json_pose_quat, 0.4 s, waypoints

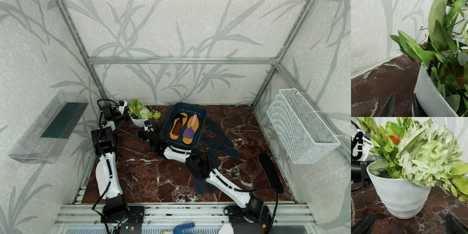R 497 247 70, 90 42 -7, 42 -91 -1, 93. L 626 347 61, 55 -82 -14, -79 -57 22, 21. Camera -115 52 889, 64 0 -77, 0 -100 0
{"right": {"position": [0.497, 0.247, 0.070], "rotation": [0.149, -0.715, -0.156, -0.665], "gripper": 0.093}, "left": {"position": [0.626, 0.347, 0.061], "rotation": [0.372, 0.701, -0.277, 0.541], "gripper": 0.021}}

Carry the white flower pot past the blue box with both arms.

{"right": {"position": [0.495, 0.248, 0.060], "rotation": [0.148, -0.716, -0.166, -0.662], "gripper": 0.094}, "left": {"position": [0.621, 0.342, 0.062], "rotation": [0.386, 0.696, -0.283, 0.536], "gripper": 0.020}}
